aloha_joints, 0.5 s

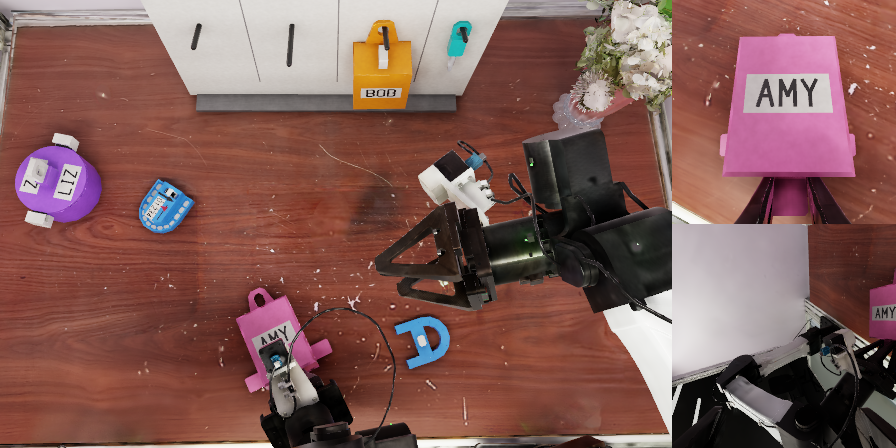R joints 18 85 83 -64 -71 35, 242 -68 313, -13 95 -30, -14 -31 -94, 90. L joints -82 103 66 -65 -33 -110, 129 53 67, 50 24 -83, 42 -91 -1, 24. Camera 159 2 859, 24 -1 -97, -2 -100 1
[-1.423, 1.795, 1.160, -1.128, -0.569, -1.919, 0.25, 0.316, 1.479, 1.442, -1.113, -1.236, 0.614, 0.93]

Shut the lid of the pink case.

[-1.421, 1.789, 1.160, -1.122, -0.571, -1.904, 0.15, 0.316, 1.479, 1.442, -1.113, -1.236, 0.614, 0.94]
